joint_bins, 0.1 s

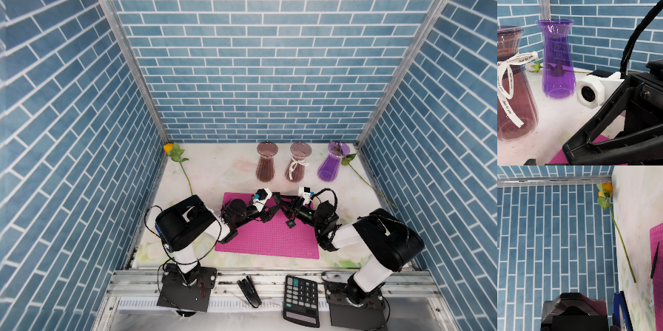R joints 34 97 21 75 -27 90, 283 -20 157, 48 88 -1, -2 0 -100, 35. L joints -43 97 23 74 12 0, 278 -5 163, 57 -82 -1, -82 -57 0, 55. Camera -149 59 887, 63 7 -77, 10 -99 0

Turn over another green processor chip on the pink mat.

128 128 128 128 128 128 0 128 128 128 128 128 128 153
